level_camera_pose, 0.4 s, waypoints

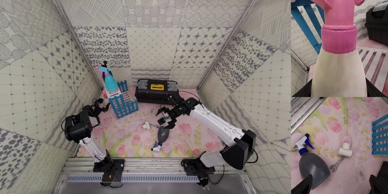R 109 599 279, -60 80 -7, -50 -31 81, 93. L -354 676 508, 34 8 94, 88 33 -34, 69. Camera 801, 0 77 64, 100 0 0
R527650320440580493450469581093 L412669377534508594588533466069

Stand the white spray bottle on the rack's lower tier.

R530656313462592490429478567094 L419673387537508592591517462064
